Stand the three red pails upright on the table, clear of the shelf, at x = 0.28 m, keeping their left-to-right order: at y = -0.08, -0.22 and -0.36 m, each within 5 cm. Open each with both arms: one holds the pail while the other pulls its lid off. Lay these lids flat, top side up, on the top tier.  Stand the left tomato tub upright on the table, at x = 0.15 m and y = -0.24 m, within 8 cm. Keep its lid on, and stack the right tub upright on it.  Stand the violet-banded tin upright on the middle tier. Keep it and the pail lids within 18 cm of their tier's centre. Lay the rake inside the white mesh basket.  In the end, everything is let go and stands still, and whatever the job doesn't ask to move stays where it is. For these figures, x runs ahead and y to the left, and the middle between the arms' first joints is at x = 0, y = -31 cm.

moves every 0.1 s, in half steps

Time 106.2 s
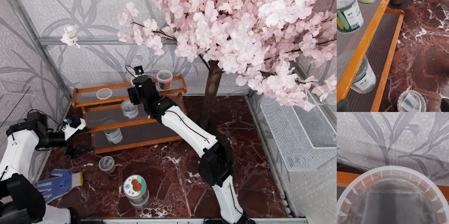C550 R466643404467538587594500535068 L419667353576555534541500409093

R505504498499500497490
R503504497499500497490
R503504497499500497490
R502504496499500497490
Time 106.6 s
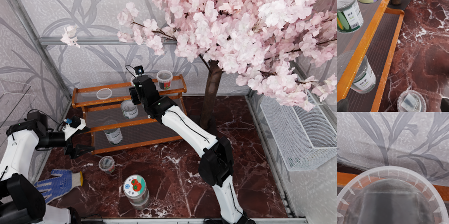C550 R466643405468537587594501535058 L419667353576555534541500409093

R502504496499500497495
R502504496499500497495
R502490496499500497495
R503474497498500499505
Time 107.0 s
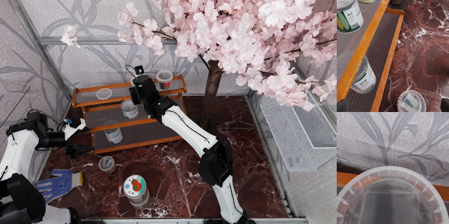C550 R467643404468538587594500535058 L419667353576555534541500409093

R502460496
R498448499
R497464501
R497486501
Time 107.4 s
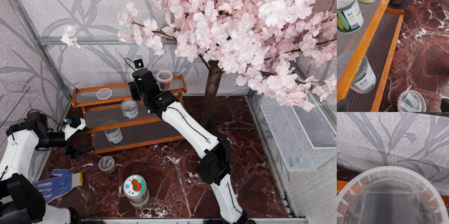C550 R467636404468538587594501535058 L419667353576555534541500409093

R497504501
R497506503
R496498505
R494492504
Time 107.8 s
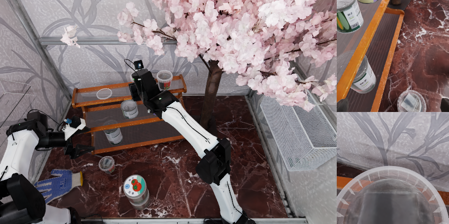C550 R467638404468540586594500535058 L419667353576555534541500409093

R494492504
R497490503
R497490501
R497490501
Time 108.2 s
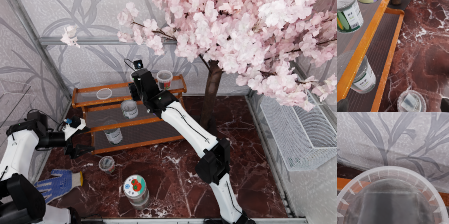C550 R467637404468539586594500535058 L419667353576555534541500409093

R497492501
R497496501
hold
hold
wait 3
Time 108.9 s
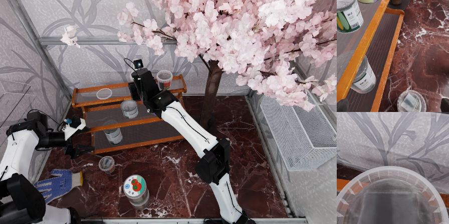C550 R467637404468539586594500535058 L419667353576555534541500409093

R512494472502492501500
R523492445504486502500
R531488426502482501500
R537450412510478506500
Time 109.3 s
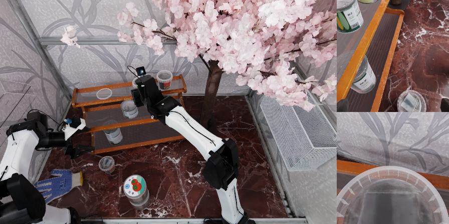C550 R469643400466542584593500537058 L419667353576555534541500409093

R538448405509474504500
R533460412509474504500
R521476413507470503500
R511494411507464503500
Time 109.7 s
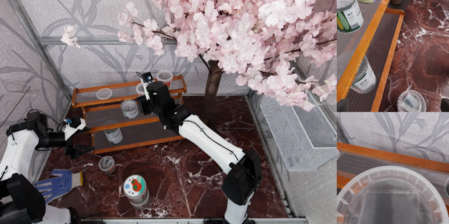C550 R474639387457540581588501547058 L419667353576555534541500409093

R507508412506464500500
R494520417508460501500
R481524422509456504500
R476524433509458504500
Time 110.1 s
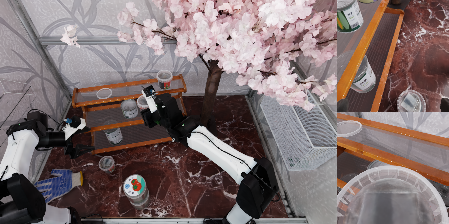C550 R475647376445541572580501560058 L419667353576555534541500409093

R469528435509456504500
R468528432508454506500
R470524433510456506500
R469526430510454506500
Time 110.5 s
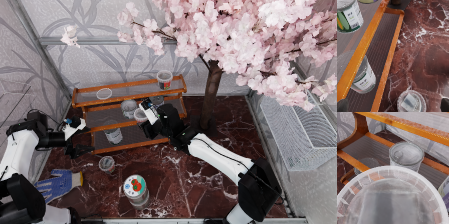C550 R471657369432543560567502574058 L419667353576555534541500409093

R467526430510452506500
R469522430510454506500
R469530430510454506500
R469540430510452506500
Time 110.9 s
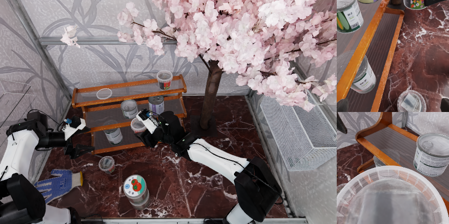C550 R468665362422541547553502585058 L419667353576555534541500409093

R471550434508454506500
R473564441507454505500
R476578449506454502500
R479588452504454502500
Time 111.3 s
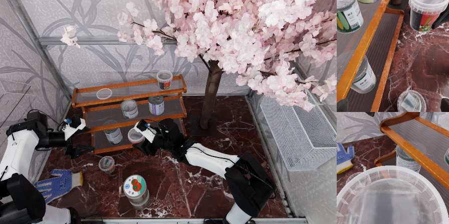C550 R464674356413538532535502594058 L419667353576555534541500409093

R486590457506456502500 L524514495500508500500
R492586462505458504500 L548530490500516500500
R497582466506460507500 L565540486500520500500
R497582466506460507500 L570544488500522500500
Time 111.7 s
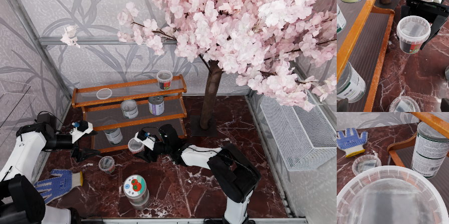C550 R461691353409538515517502599058 L427671350579555527533499405093

R498582464506460507500 L565542495504520502500
R498582464504460506500 L562542498504518502500
R500578463505464504500 L561548500504516502500
R501572468505468504500 L562552502506516502500
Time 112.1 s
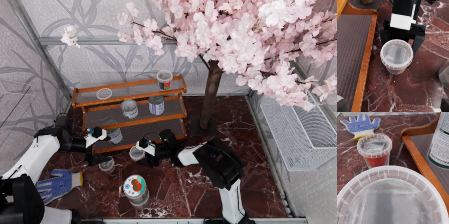C550 R461706350407538502503502600058 L438679347582555516520498402093

R501552472504474506500 L552548505506512502500
R500534478504480506500 L546552510506510500500
R501520483504484506500 L539554514504508500500
R500514485502488505500 L538558514502506501500
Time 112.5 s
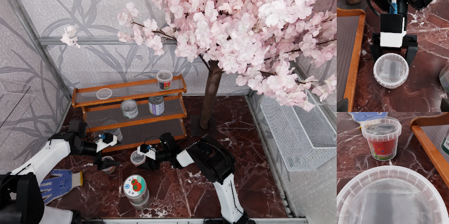C550 R461713349407536497497500600058 L446686346583554510513500401093

R500510485500490504500 L526542515
R503510484499492502500 L520536515502502501500
R504508484497492501500 L517530516
R505508483497492501500 L518536510500504500500
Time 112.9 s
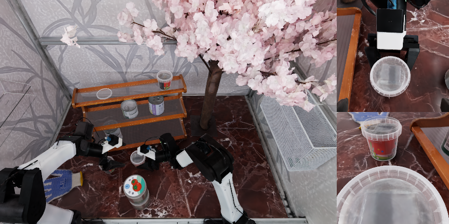C550 R460714349406535497496499600058 L450691346584554509510501401093

R505512483496492500500 L517534507
R505512483496492500500 L514530508
R505512483496492500500 L513526505499502502500
R505510483496492500500 L513526505
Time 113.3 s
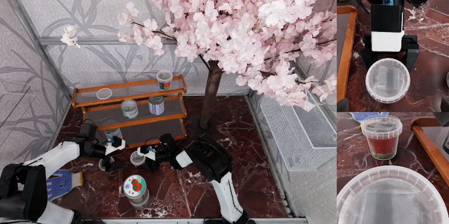C550 R460715349406535496496499600058 L452694346584554507508501400093

R505510483496492498500 L511528505
R505510483496492498500 L509528504497500501500
R507508483496492498500 L507522505
R508510482494494498500 L504518506
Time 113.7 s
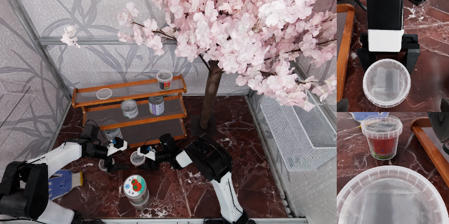C550 R460715350406535496495498600058 L453696346584554507508501400093

R508510482494494500500 L502514505
R508510482494494500500 L501514503
R507510483494494498500 L501514503
R506510485494496498500 L501514503
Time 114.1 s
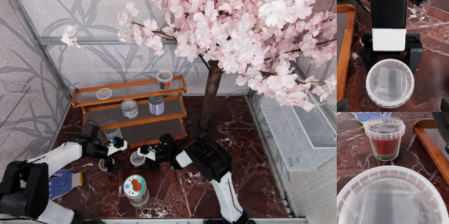C550 R460714349406534495493498600058 L453696347584554507508501400093

R507510488494498498500 L502512501
R506510490 L500508500
R504508495
R501504498
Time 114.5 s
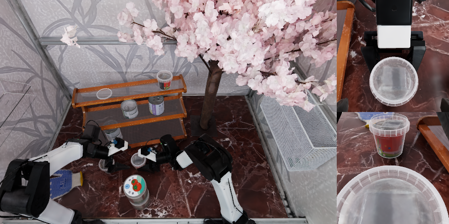C550 R461716347406535493493500600058 L453698347584555506508500400093

hold
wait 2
R500506500 L517508501502502501495
R500508500 L532514502502502501495
R500508500 L532514502502500501495
